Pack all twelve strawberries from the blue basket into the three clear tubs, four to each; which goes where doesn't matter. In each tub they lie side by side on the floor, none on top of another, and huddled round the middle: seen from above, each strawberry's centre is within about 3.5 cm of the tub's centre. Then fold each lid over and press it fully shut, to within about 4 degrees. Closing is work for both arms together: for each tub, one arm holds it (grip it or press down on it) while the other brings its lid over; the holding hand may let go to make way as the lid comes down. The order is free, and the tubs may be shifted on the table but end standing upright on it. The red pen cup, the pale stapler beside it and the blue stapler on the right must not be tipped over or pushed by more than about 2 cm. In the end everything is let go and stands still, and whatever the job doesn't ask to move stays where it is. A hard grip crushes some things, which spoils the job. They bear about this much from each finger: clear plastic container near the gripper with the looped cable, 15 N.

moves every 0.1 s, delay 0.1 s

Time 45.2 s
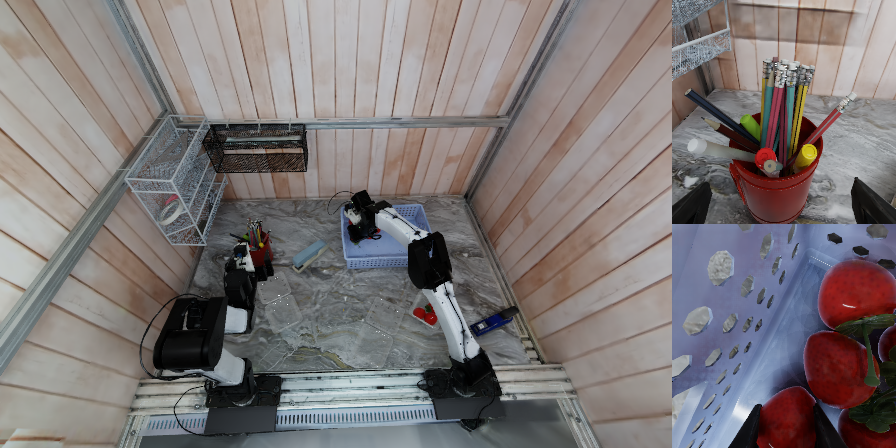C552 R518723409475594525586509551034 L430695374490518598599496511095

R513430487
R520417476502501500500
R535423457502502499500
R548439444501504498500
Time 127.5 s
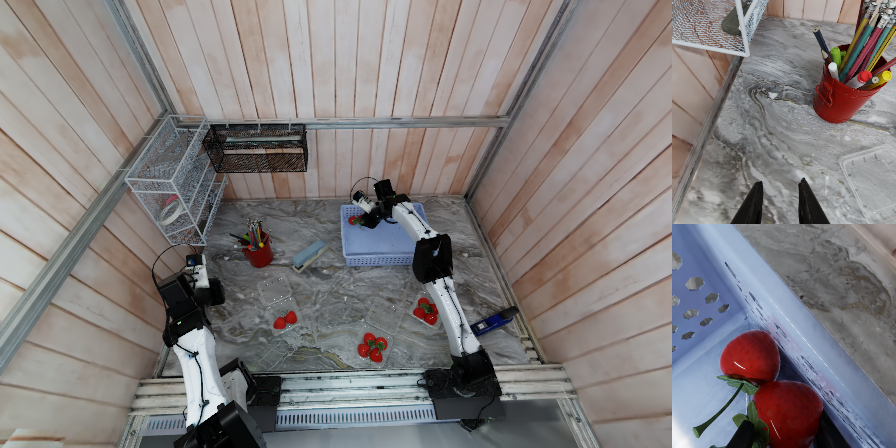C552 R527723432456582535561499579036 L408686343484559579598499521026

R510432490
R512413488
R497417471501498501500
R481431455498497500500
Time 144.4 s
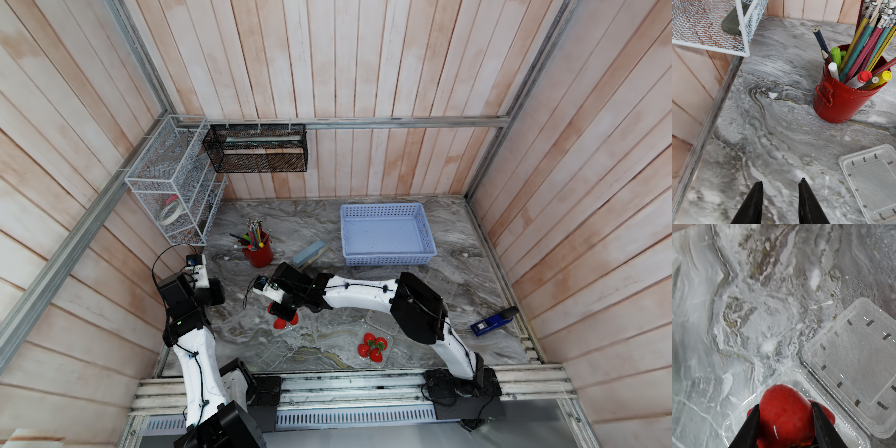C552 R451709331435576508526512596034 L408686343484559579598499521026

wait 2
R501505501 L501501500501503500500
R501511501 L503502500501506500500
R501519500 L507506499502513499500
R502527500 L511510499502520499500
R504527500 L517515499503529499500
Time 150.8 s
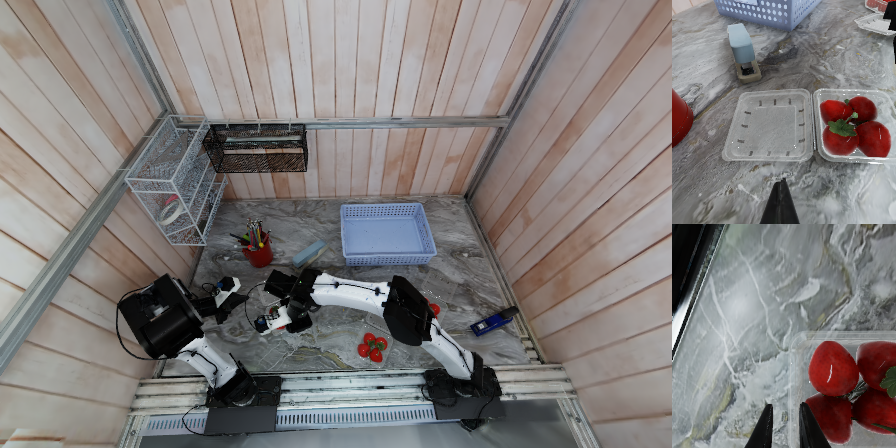C552 R464716317470594484455500589019 L431711340576548543549500413000

R496510501 L502540513500496500500
R496510501 L498533511501495500500
R496510502 L496522509501495500500
R496510502 L496515507500495499500
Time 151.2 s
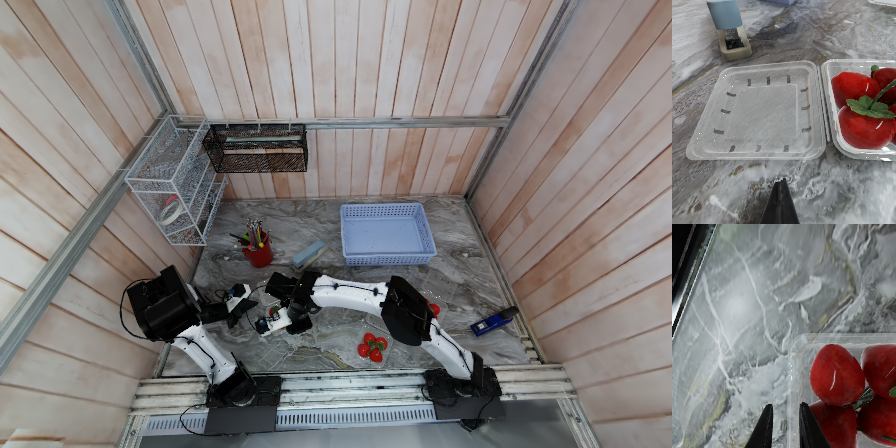C552 R464718318469594484455500589019 L433724341576549543549501413000

R497509502 L498507505499496498500
R498508502 L499504503498497498500
R497505502 L499504501497497499500
R497504502 L499504500496497499500
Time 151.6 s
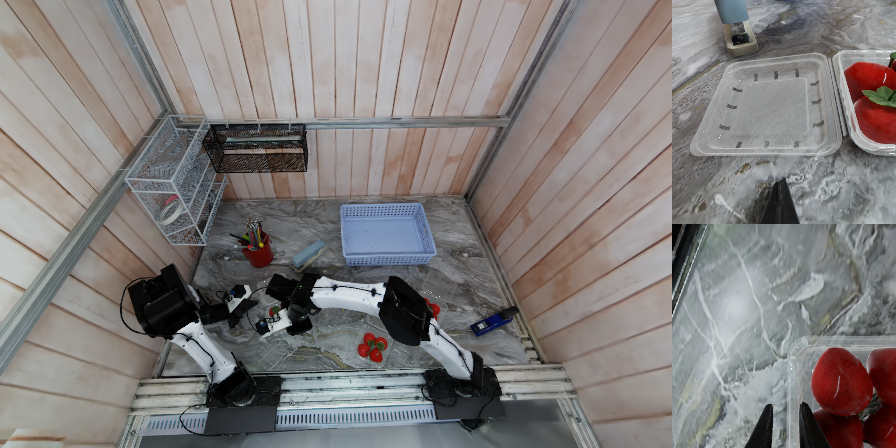C552 R464720318469594485455500589019 L433726343575547546550503414000

R498503502 L499504499496497499500
R498502502 L500504499496497499500
R498502501 L500504499496498499500
R498502501 L499504498496499500500
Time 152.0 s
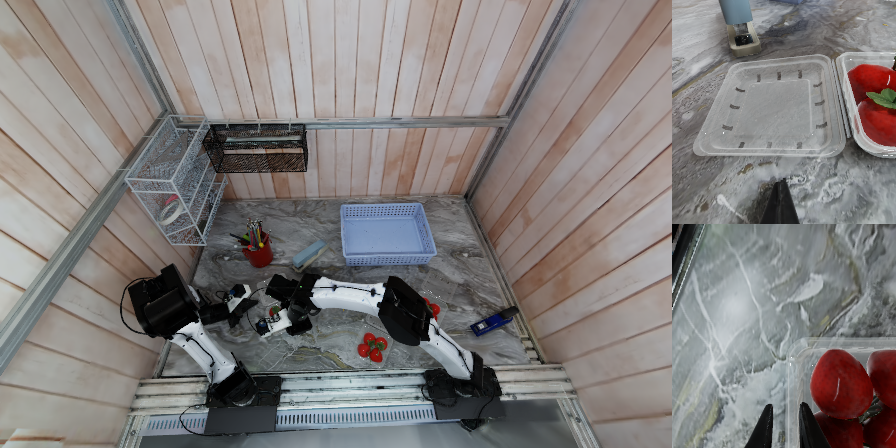C552 R464721318469594485455499589019 L432726343575546547552502414000

R499502501 L499504498497500501500
L499504498
L499504498
L499504498
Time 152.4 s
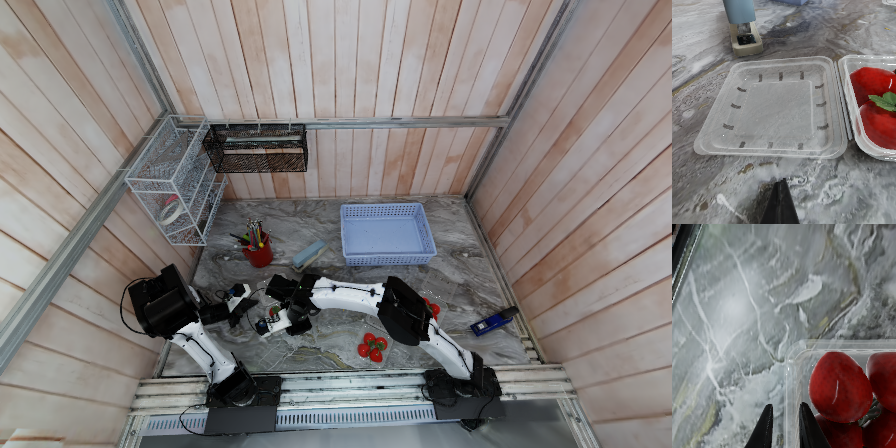C552 R463721318468594485455499589019 L433726343575546547553500415000

L499504498
L499503498
R500500501500500499495 L498502499499501501508
R499500502500500499495 L497500500
R499499502500500499495 L497500500
R498496503500500500495 L498500500
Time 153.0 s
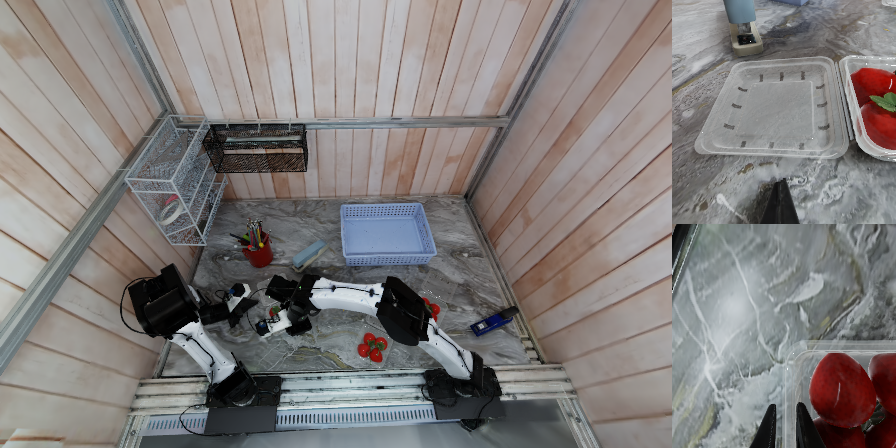C552 R463722318469594485455499589015 L432726343575546547553500415000

R498494503500500501495 L502500503
R498493503 L507500505
R498494503 L514500508
R498494502 L520500510
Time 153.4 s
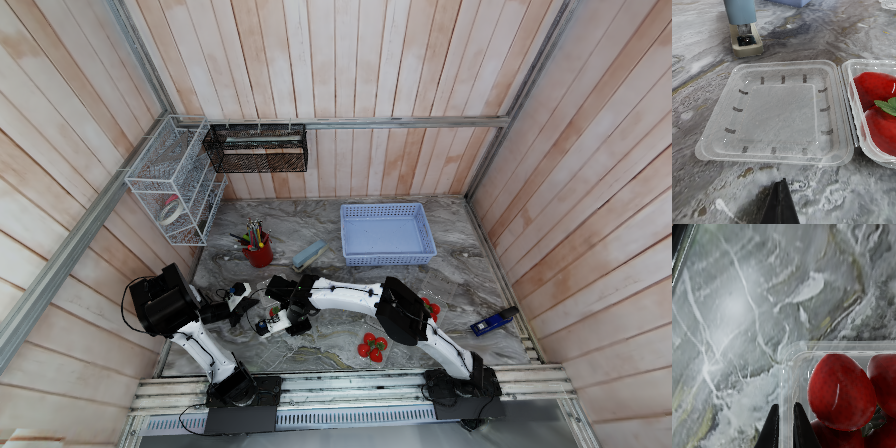C552 R463723318469594484455500589011 L433726344576546546553498415000

R499496501 L516495512
R500498500 L509490514
L503481516
L499470519
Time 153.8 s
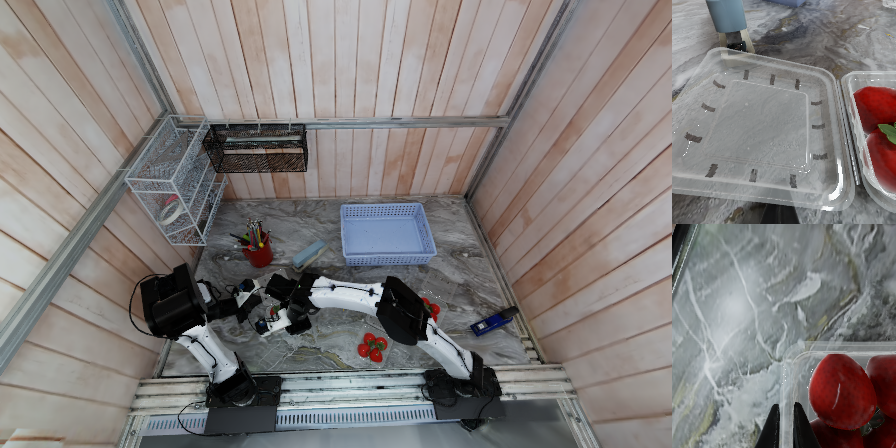C552 R463722318469594484455500589011 L439726346576548544551499414000

L499457520503499500500
L502447519504500498500
L508444508503500497500
L513445498501500495500
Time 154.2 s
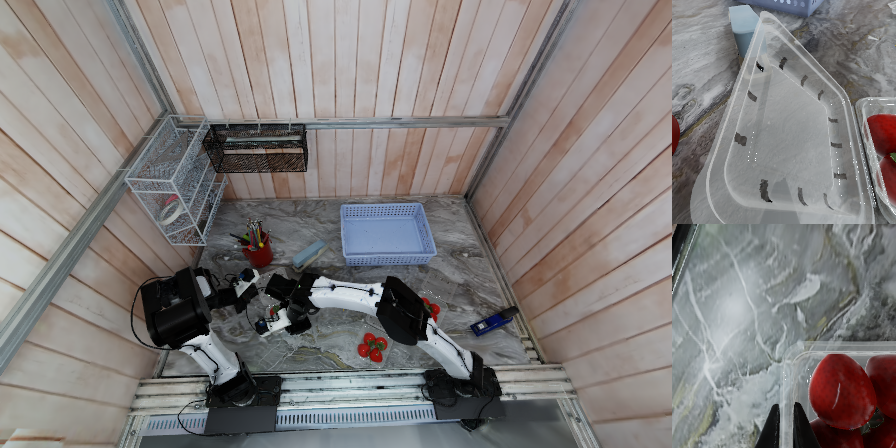C552 R463721318469594484454500589011 L438717352573551545551501414000

L517450486500500495500
L519453479500500495500
L519462474501500495500
L520472470500500495500
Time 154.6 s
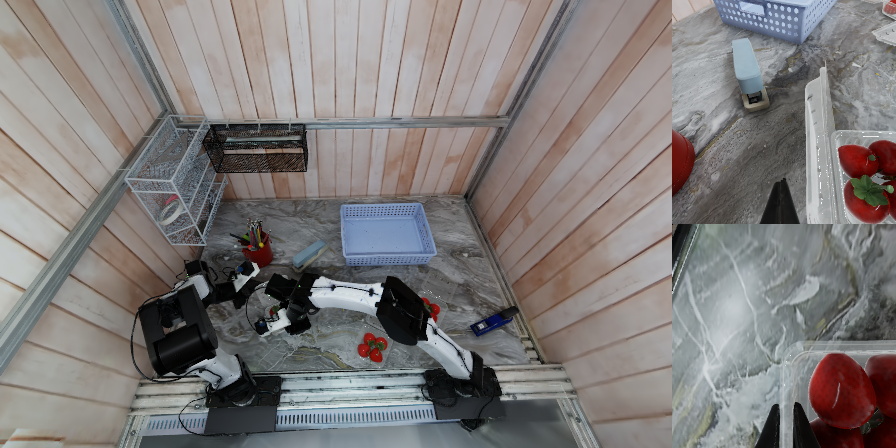C552 R463722318468594484454500589011 L441704349573551545552502414000

L517481474499500495500
L513485481500500495500
R501499499500500499509 L509487490501501496500
R502499498500500499509 L506489494501501496500
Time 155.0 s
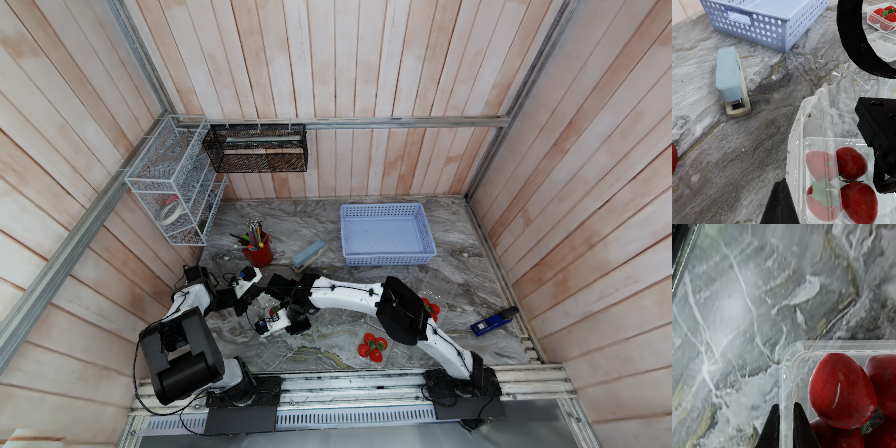C552 R463722318468594484454500589012 L445701342573551545552500415000

R503492500501500500506 L505489497502501497500
R504486501 L504489498503501497500
R508470504 L506490495504501497500
R511455507 L508490490504501497500
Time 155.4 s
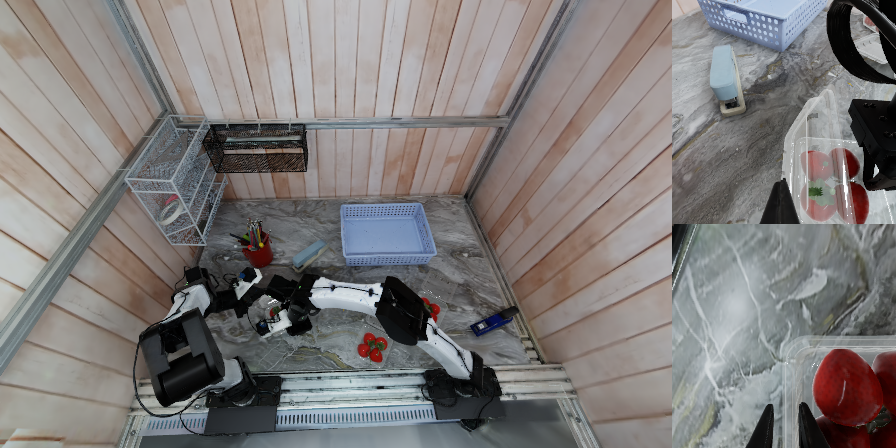C552 R464722318470594483454501589019 L446701341574551544552498415000

R518454511 L511492484504501497500
R523459515502500503500 L512494479504501497500
R528471518 L514498476504501497500
R532481517 L514502475504501497500
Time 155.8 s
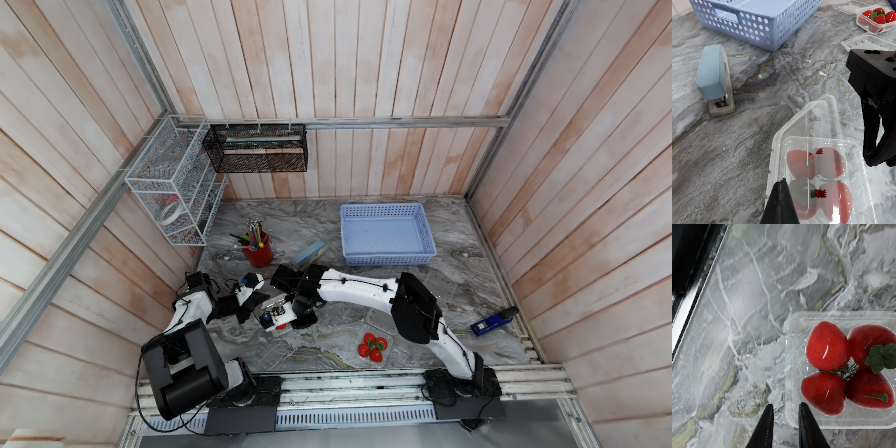C552 R469711320468593484454499589019 L449701336574551544552498414000

R534486512500502500500 L513506476504500497500
R536486508501504500500 L512509478504500498500
R541488492501514501500 L511512482505500498500
R542491480503524503500 L508514487506501499500
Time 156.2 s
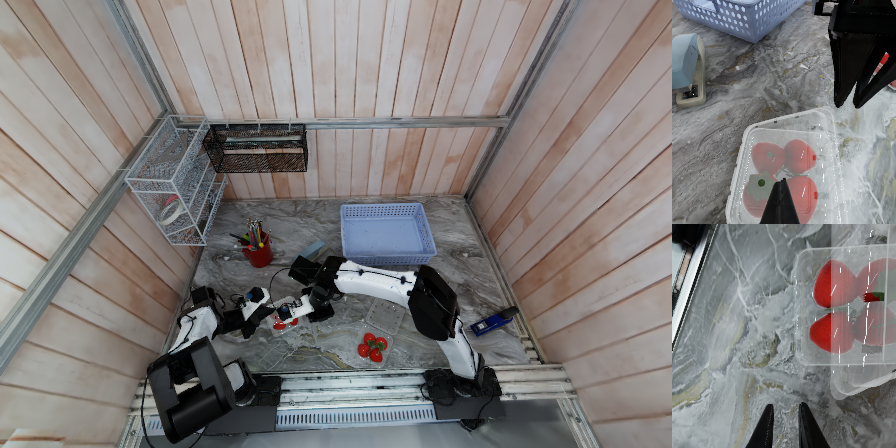C552 R482710323471594484457502590019 L453706327575551542552496414000

R546495470503535504500 L505513493506501499500
R543496468505542505500 L502511498507500499500
R538497469505545505500 L501510501507500500500
R535498473505547506500 L501510501507500499500
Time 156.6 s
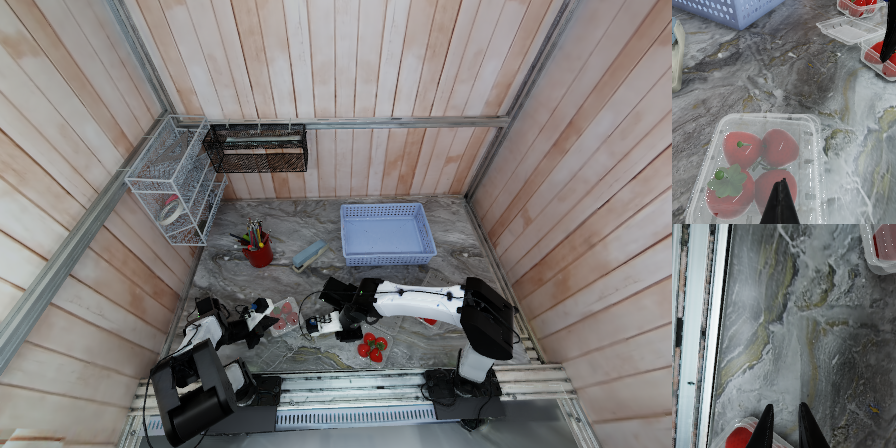C552 R502711311471595490479504598019 L455712323575551542551494414000

R531499479505545505500 L500508502507500499500
R529500483505543505500 L500506503507500500500
R522498489504537504500 L499506502506500502500
R518498494504533504500 L498506501504500503500
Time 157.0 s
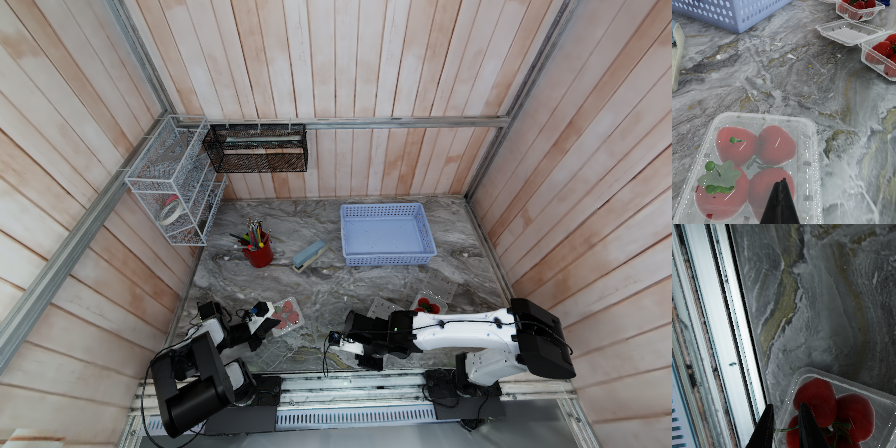C552 R518712297469595504518502598019 L457714323577547544551496414000

R511497500504526504500 L497505501502500503500
R509497502504521503500 L497505500501500504500
R503496505504515502500 L496506500501500504500
R500496507504510502500 L496506500501500504500
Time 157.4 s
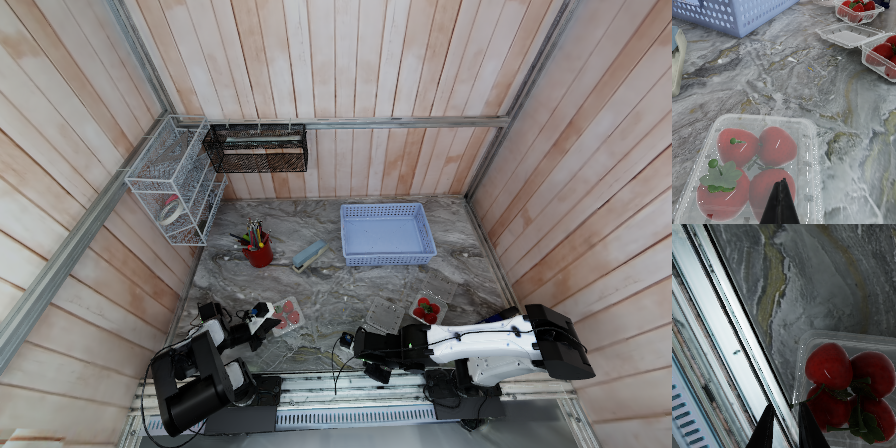C552 R523713294469594511538502593019 L457714323577545545551497414000

R499496508504507501500 L496506500501500504500
R498496507504505501500 L496505500501500504500
R498496507504504501500 L496505500501500505500
R498496507504504501500 L496505500501500505500
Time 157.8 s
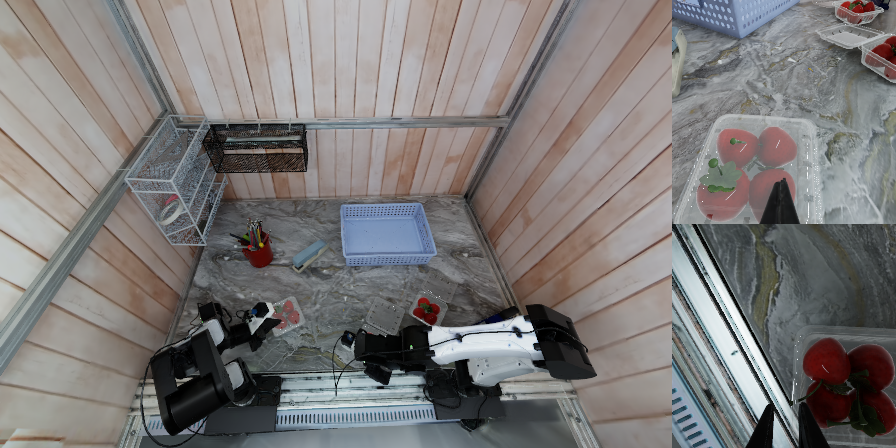C552 R523713294469594512541502591019 L457714323577545545551497414000

R497496506504503502500 L496505500501500505500
R497496504503502502500 L497505500501500504500
R497496502 L497505500501500504500
R497497501 L497505500501500504500
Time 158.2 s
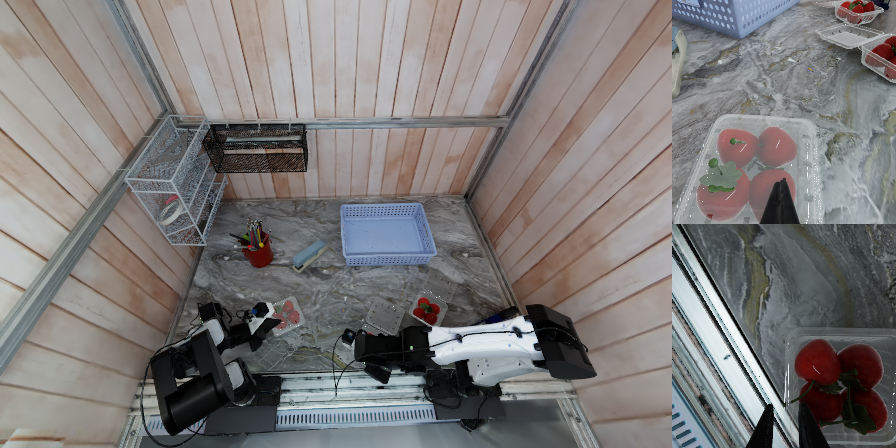C552 R523713295470594516544499590019 L457714323577545545551497414000

R497498500 L496505500501500505500
R497498500 L496505500501500505500
R497498499 L496505500501500505500
R498499500 L496505500501500504500
R498499500 L496505500501500504500
L497505500501500504500
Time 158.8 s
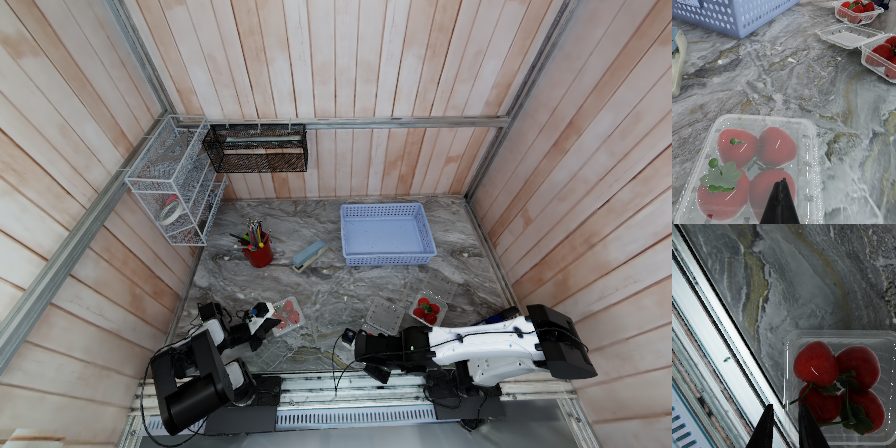C552 R523712296469593517545499589019 L457714323577545545551497414000

L497505500501500504500
L496505500501500505500
L496505500501500505500
R499504500 L496500500501500505490
R499508500499500500500 L497494500501500504500
R499513500 L509483502501505504500
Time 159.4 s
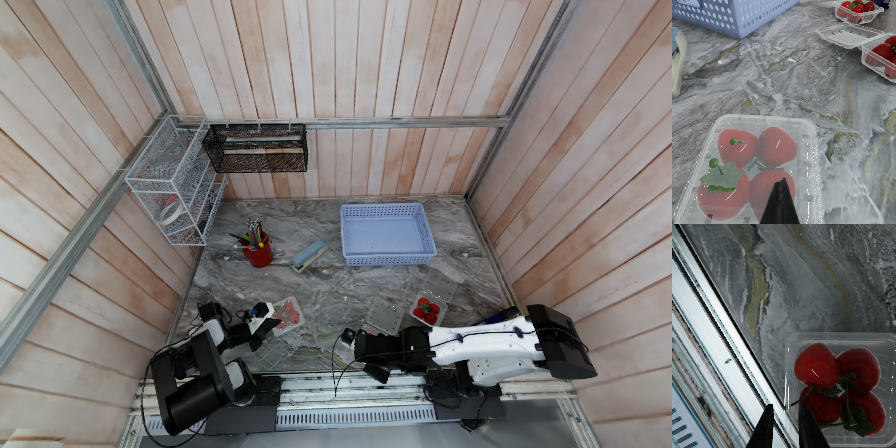C552 R522712296468593517545499589019 L457714323577545545551498414000

R502517499 L522474505500510503500
R505521498499501497500 L546474510501519501500
R506522498498501497500 L561480515499523498500
R505520499499501497500 L571488521499526498500
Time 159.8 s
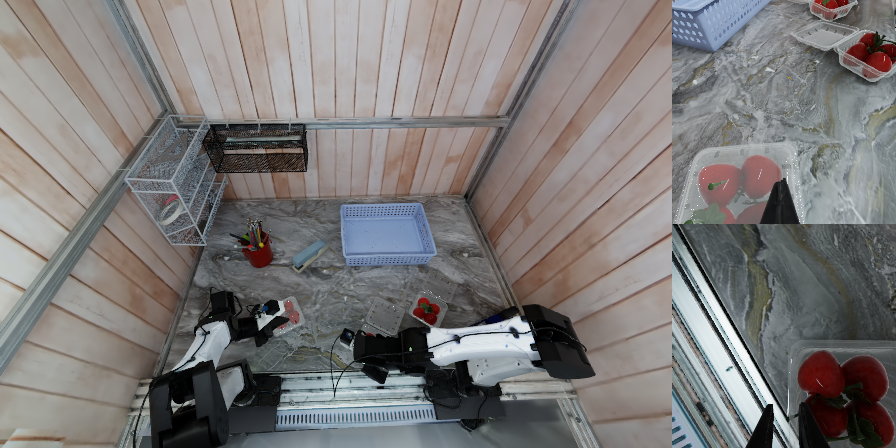C552 R521713296466592517545500589019 L464710323580549535539502408000

R505519499499501497500 L573489531501526498500
R505518499499501497500 L576486538506526497500
R506518499499501497500 L579484539509527495500
R506517500499501497500 L580485534509529494500
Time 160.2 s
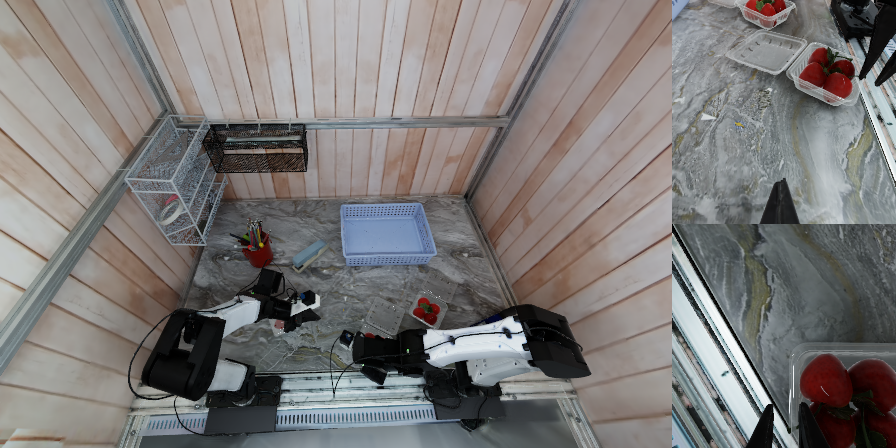C552 R521716296466592517545500589019 L487711324585552499504491400000

R507516500499501497500 L580487528507531494500
R507514500499500497500 L567503519505526494500
R507512499499500497500 L554517509503521494500
R507512499499500496500 L532529498500514495500
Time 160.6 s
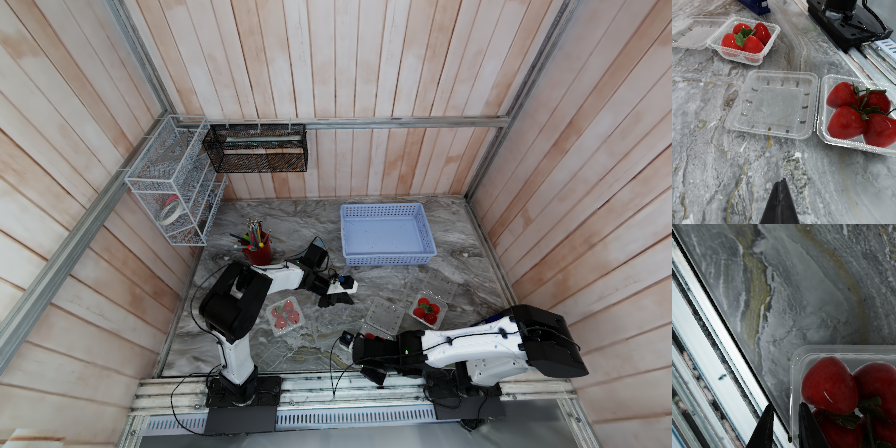C552 R520718296466592517545500589019 L514711337582552476473498404000

R508511499499500496500 L521531497500509495500
R508511499499500496500 L514520500502506493500
R508511499499500496500 L512512504504504491500
R507510499499500497500 L511503506505503491500
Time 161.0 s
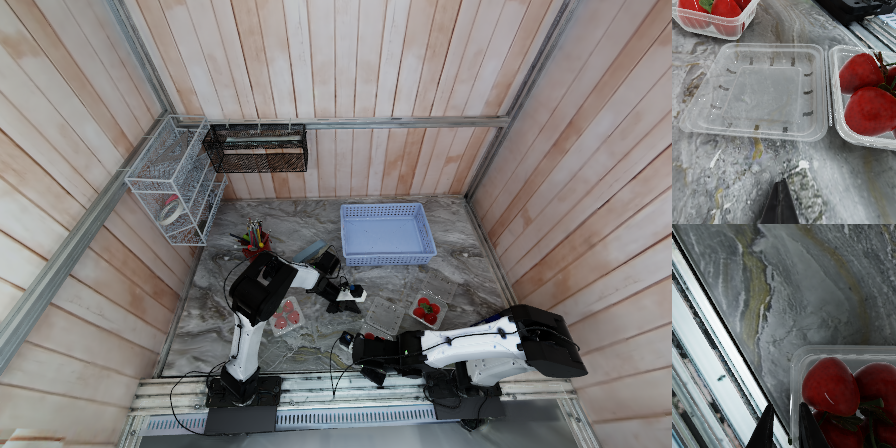C552 R521719296466592517545500589019 L520725335578552466464493407000

R505506499 L508505505504502493500
R502502499 L505505503503502495500
L504505502503501497500
L502505501
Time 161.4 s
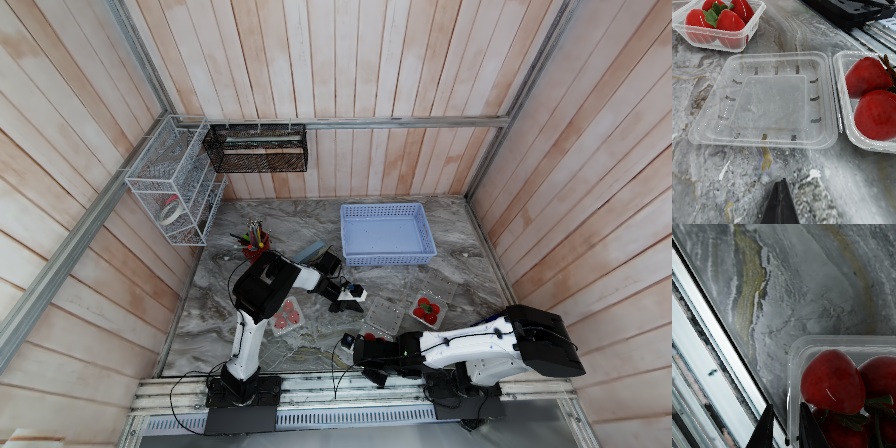C552 R522721295468593517545499589019 L522726336581548466463497407000

L501505501
L501505500
L501505500
L500505500
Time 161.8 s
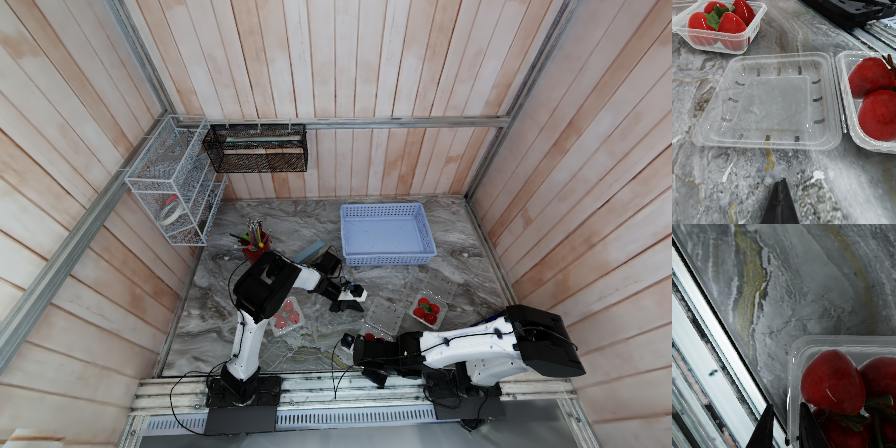C552 R522721295468593516545500589019 L523726336581548466462499407000

L499505499
L499505499
L499505499
R501500501500500500495 L501503501500501501508
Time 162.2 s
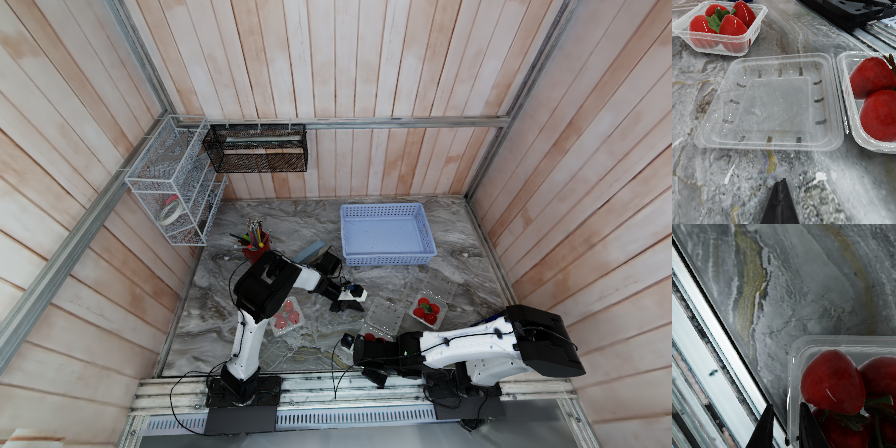C552 R522721295468593516545500589019 L523726337582547467462500407000

R501499502500500500495 L502500503
R501499502500500500495 L502500503
R501499501500500500495 L501500502
R500499501500500500495 L505500499
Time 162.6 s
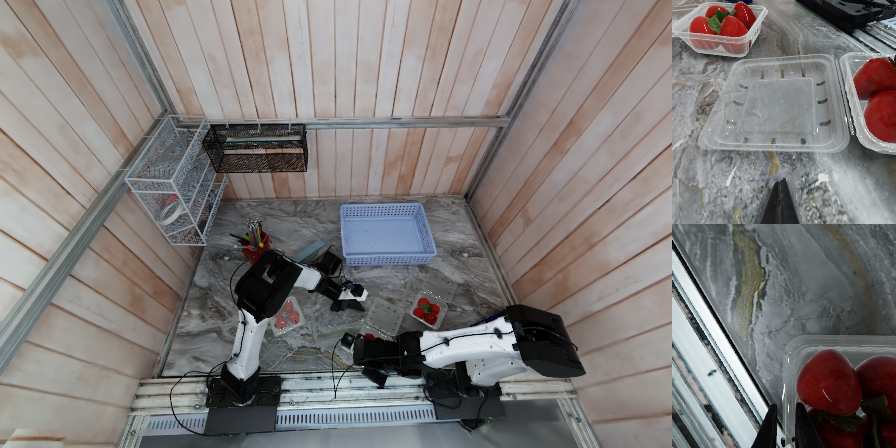C552 R522721296468593516545500589013 L523726337582547466462500408000

L510500497
L517500493
L522500489
L520495493
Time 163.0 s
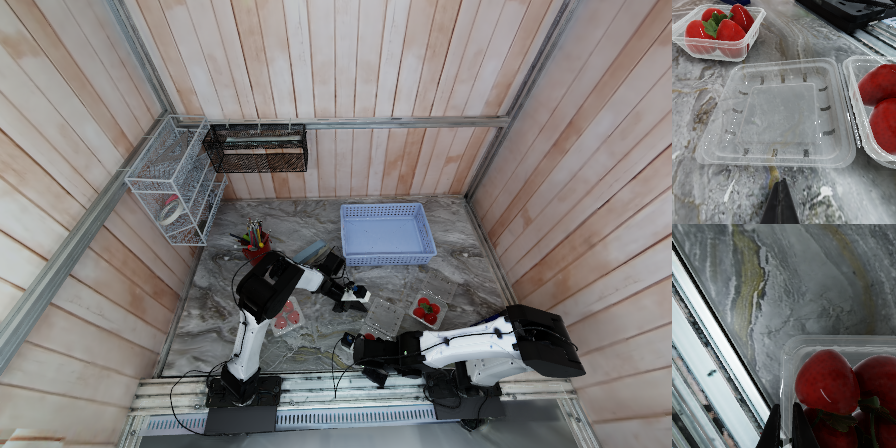C552 R522721296468593516545500589010 L525726336581547466461501408000

L517491498
L514480505497499501500
L516470510
L517457510
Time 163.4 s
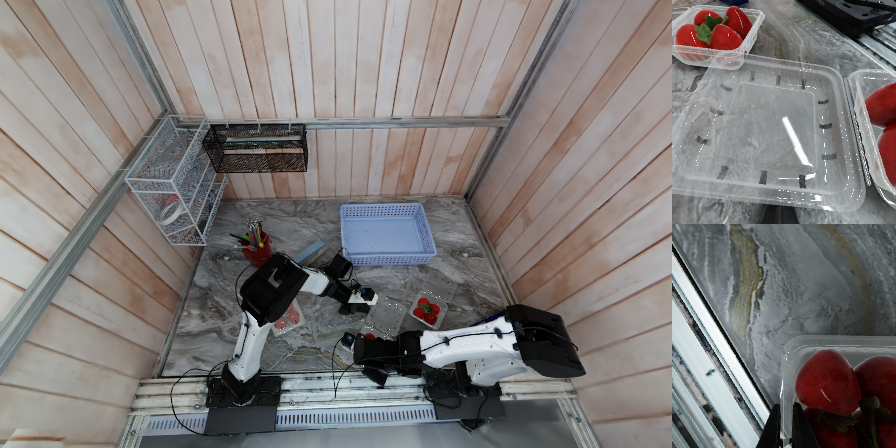C552 R523721296469594516545500589010 L531725334580549466461500408000

L516448507
L509442496
L506435490500500497500
L501434482501500496500
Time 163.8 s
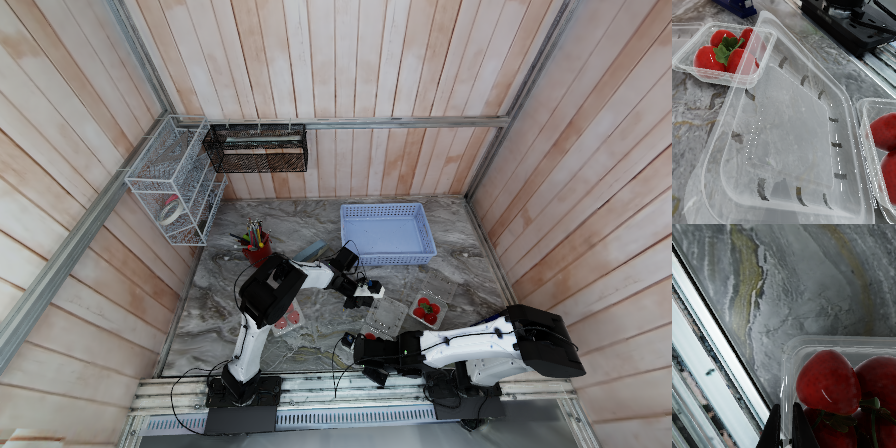C552 R523721296469594516545500589010 L534719336579551465461497408000

L496439477501500496500
L490454472499500497500
L486466471498500498500
L489473478498500497500
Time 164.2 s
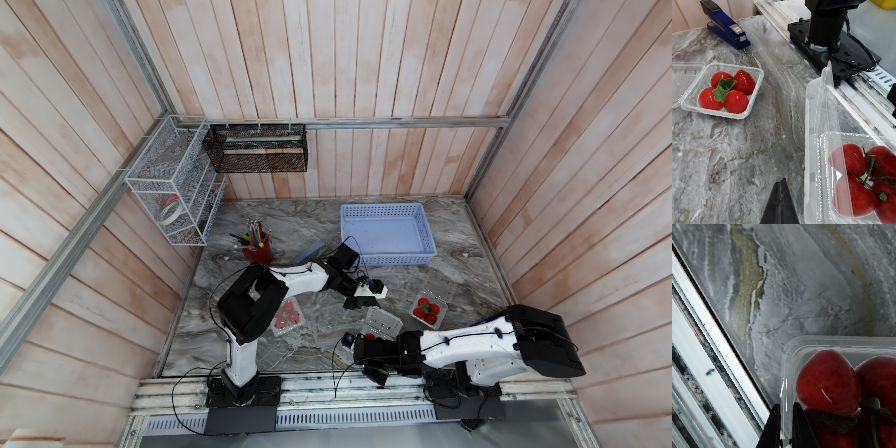C552 R523721296469594516545500589010 L534705330579551466461500408000

L493476485499500497500
R499499499500500500509 L498477492500500496500
R498499498500500500509 L500478496501501496500
R500493498500500500506 L501478497501501495500
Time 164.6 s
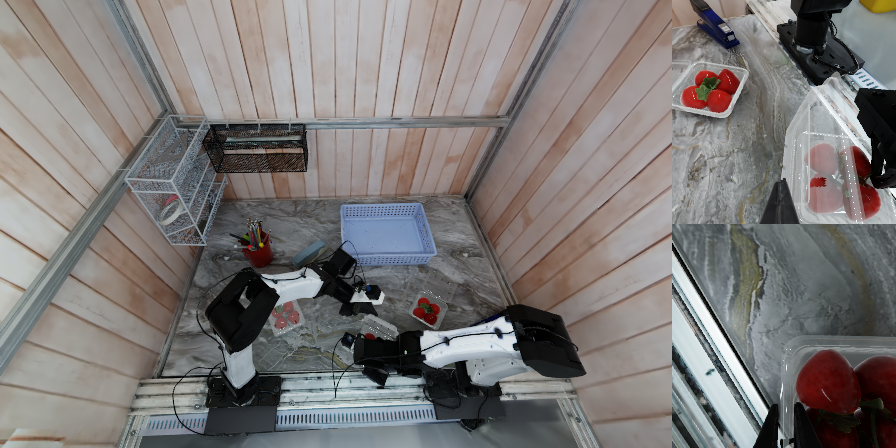C552 R523721296469594516545500589012 L530703325579551465462497408000

R502487498 L501478498501501495500
R508474495 L499479494501501495500
R514465492 L496480490501501495500
R524470487 L492484483501501495500
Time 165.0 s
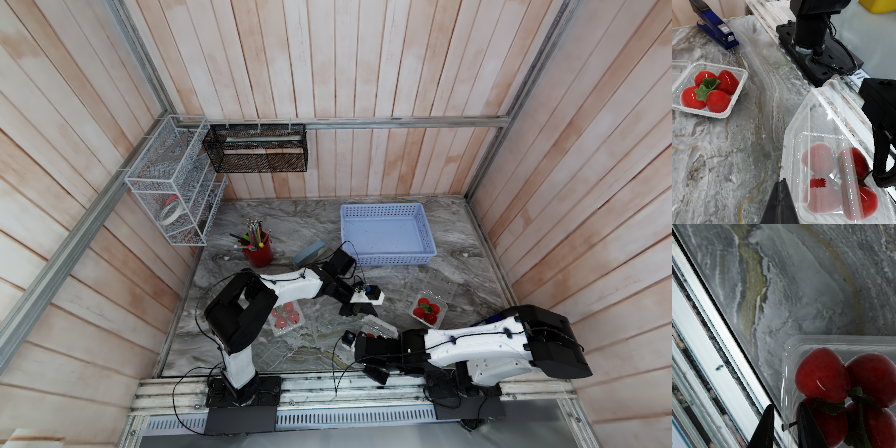C552 R522716295466593516545501589018 L530702324579551466462497408000

R532480484500501497500 L491488479501501496500
R540492483500502494500 L491493478501501495500
R542498484500503493500 L491495479502501495500
R547503493501505493500 L492500481503500495500
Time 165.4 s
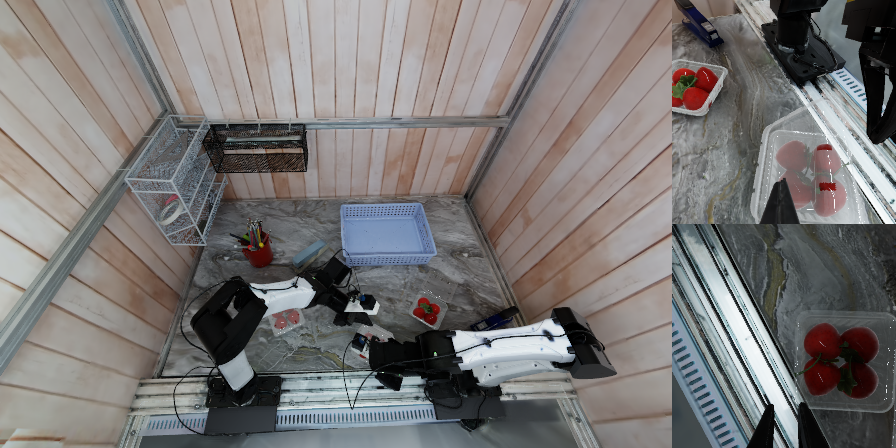C552 R528705290462591514542503591018 L526703316578551464461495408000

R551505501501506493500 L493502482503500495500
R555510527501507493500 L495505486503500494500
R558514547501507493500 L497506489504500494500
R561520561501506492500 L501506495504500494500
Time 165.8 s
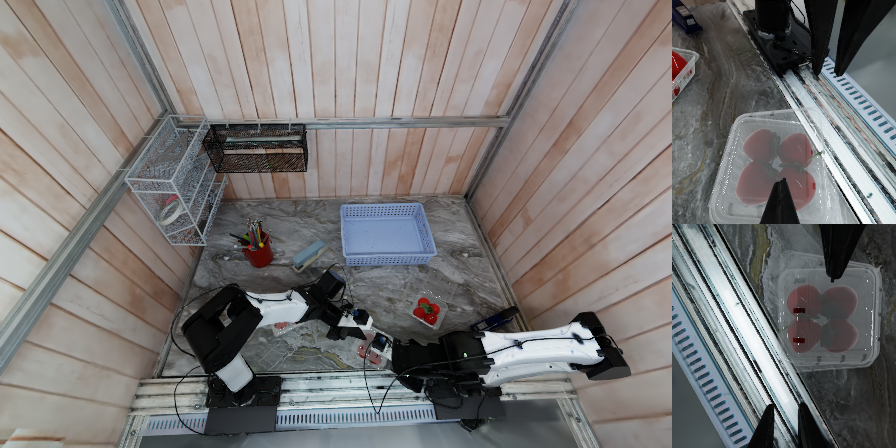C552 R541704293463591517548504588018 L521709308578551463461494408000

R558521555500498492500 L503504498504500493500
R548519543499491494500 L504504500504500494500
R537518535498486495500 L503509499502500496500
R524515526498483498500 L503509500501500497500
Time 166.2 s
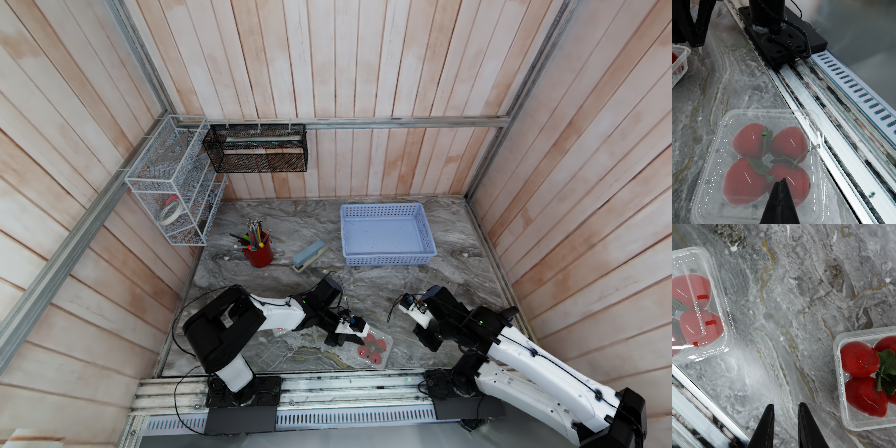C552 R562708316473593526566498575018 L520713306579550465461497408000

R515512523499484500500 L503507501501500497500
R507506517501486502500 L502505500
R502502514502489503500 L500505500
R497499508502491503500 L499505499
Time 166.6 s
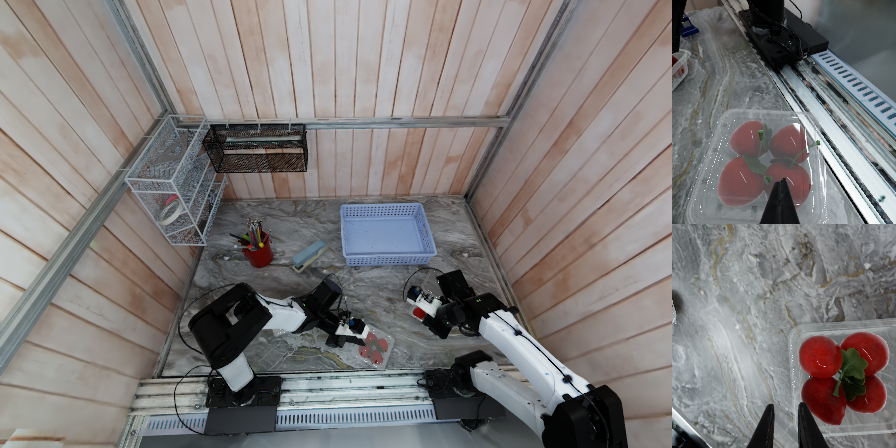C552 R569712323475595521560499580018 L521714306581548465460500408000

R495497505502494503500 L499505499
R494498502501496503500 L499505499
R496499500500497502500 L499505499
R496499500 L498505499
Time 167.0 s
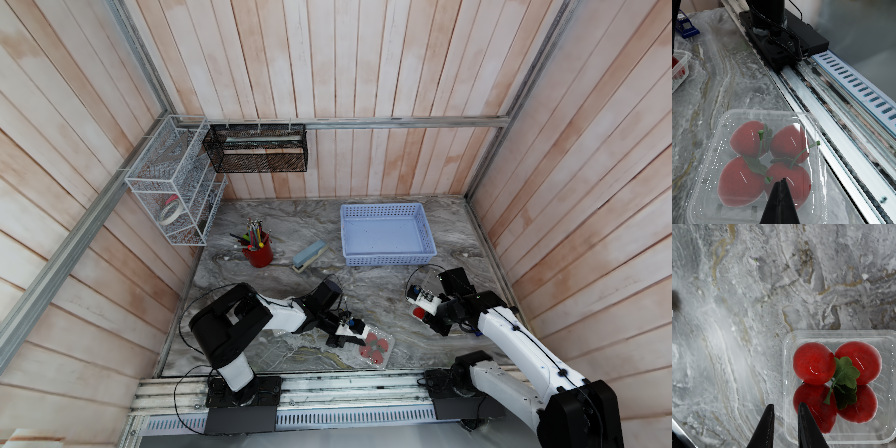C552 R569712325473594521555498583018 L521714306581547465460501408000

R497499500 L498504499
R497499500 L498504499
R498500500 L498504499
L498504499
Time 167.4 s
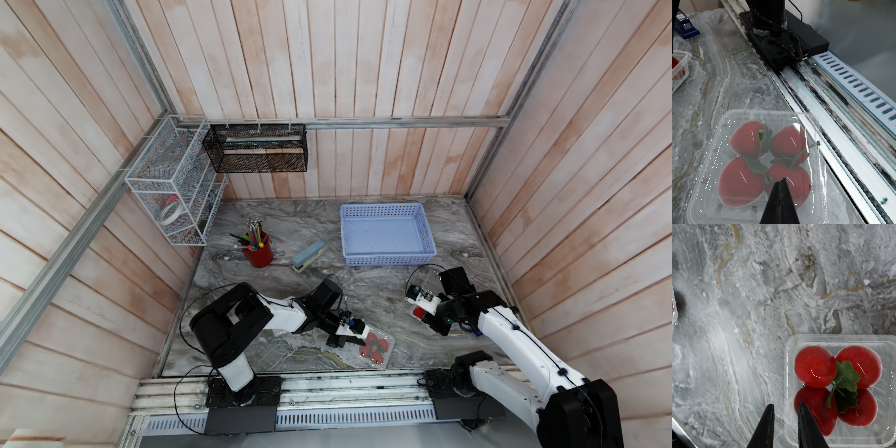C552 R569712325472594520554498584018 L522714306581547465460501408000

L498504499
L498504499
L498504499
R502505499 L498504499
R504509499500501500500 L498504499
R504513498 L498504499
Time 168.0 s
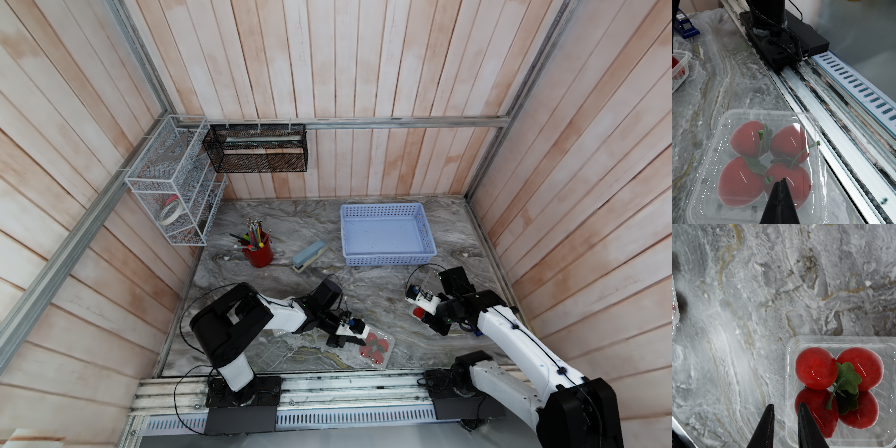C552 R568712325471594520554499584018 L522714306581547465460501408000

R504518495 L498504499
R502518494 L498504499
R502517496 L498504499
R501515497 L498504499
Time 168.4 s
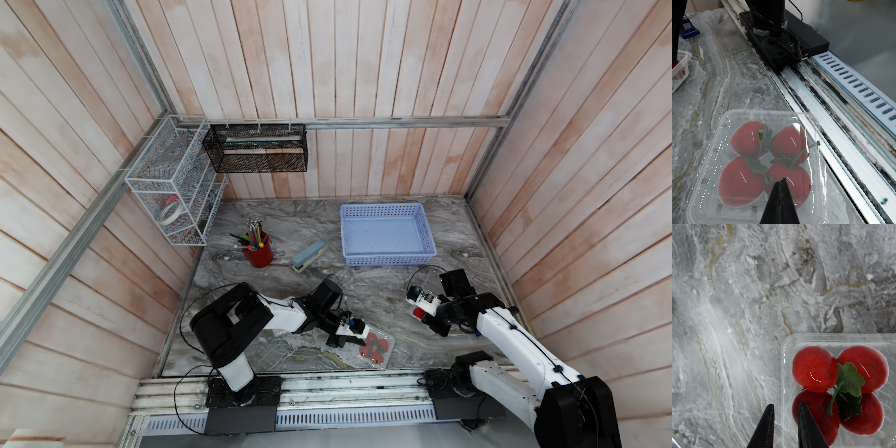C552 R569715325471593521555498584018 L522714306581547465460501408000

R501515497 L498504499
R501515496 L498504499
R501514496 L498504499
R501513496 L498504499
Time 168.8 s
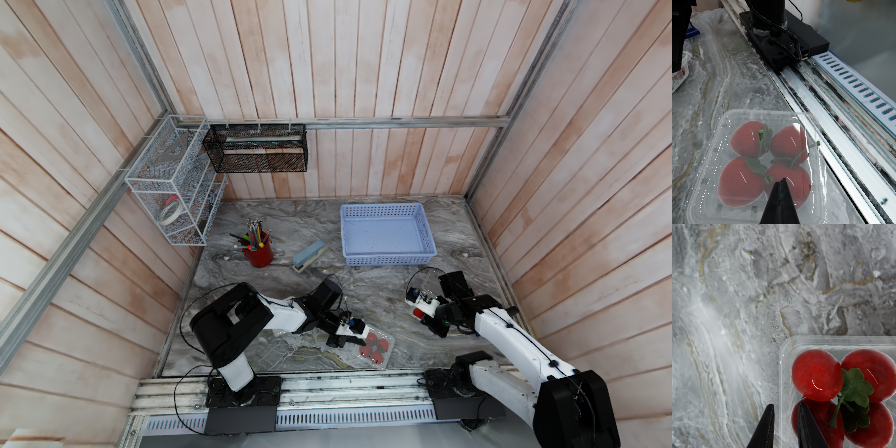C552 R569718326471593521554498584018 L522714306581547465460501408000

R501512496 L498504499
R501510495 L498504499
R501509494 L498504499
R501507494 L498504499
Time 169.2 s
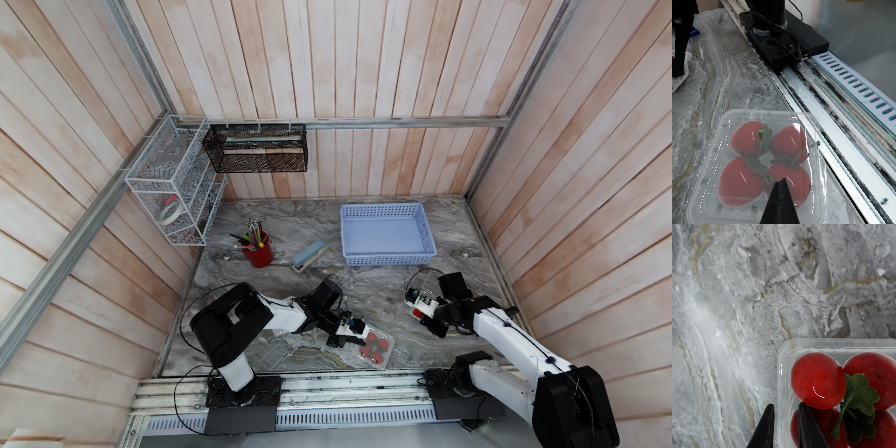C552 R569720326471593521554498584018 L522714306581547465460501408000

R502507494 L498504499
R502507493 L498504499
R502507493 L498504499
R501506494 L498504499
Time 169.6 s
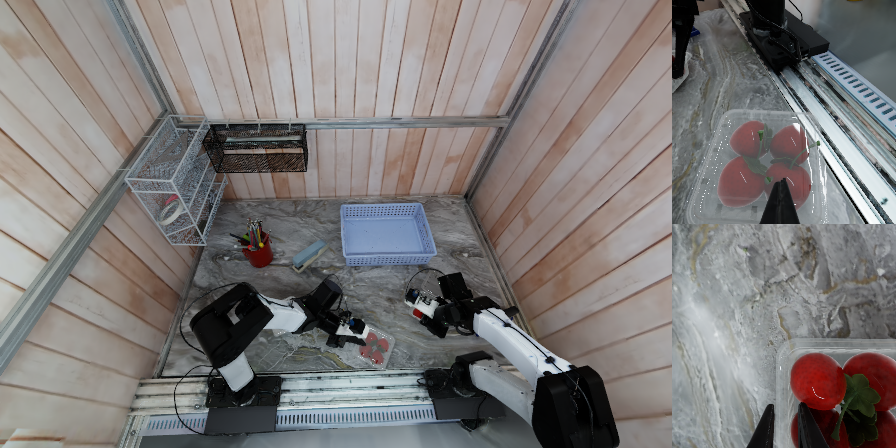C552 R569720326471593521554498584018 L522714306581547465460501408000

R501503496 L498504499
R500502498 L498504499
R500501499 L498504499
L498504499
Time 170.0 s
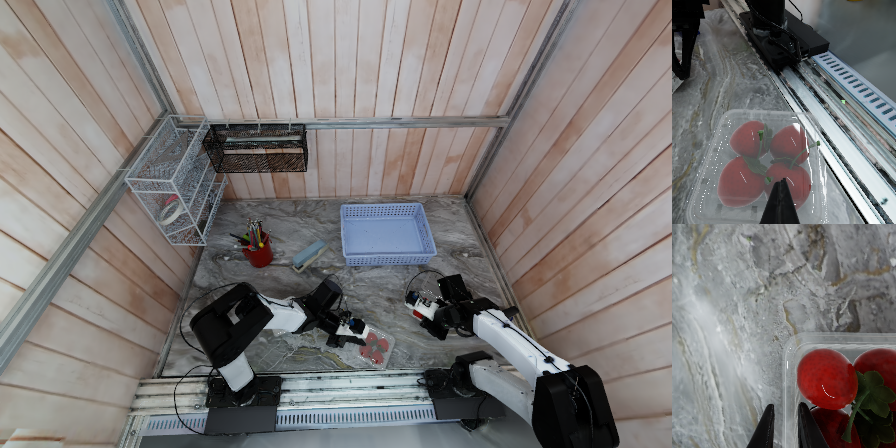C552 R570721325471594520554499584018 L522714306581547465460501408000

R501500501500501500495 L498504499
R501499502500501500495 L498504499
R501499502500501500495 L498504499
R501499502500501500495 L498504499
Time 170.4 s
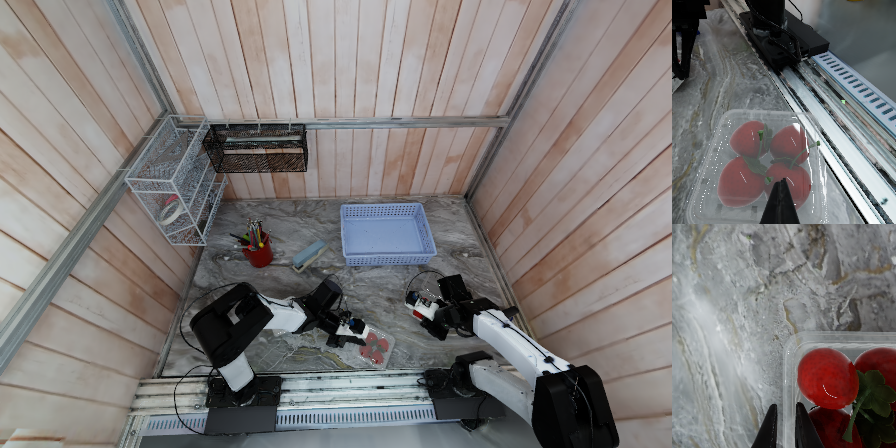C552 R570722325471594520555499584013 L522714306581547465460501408000

R501499501500499500500 L498504499
R502499500500497500500 L497504499
R503499498500493500500 L497504499
R504499497500491500500 L498504499
